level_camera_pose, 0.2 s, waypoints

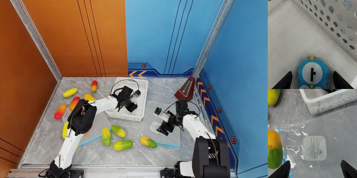R 176 803 407, -48 83 28, 50 0 87, 92. L -3 867 599, 40 81 44, 62 12 -77, 76. Camera 890, 1 76 65, 100 -1 0
R544701352452583528550500587092 L499717400540581544562512423076

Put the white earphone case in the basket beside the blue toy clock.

L499716400540580545562512423076
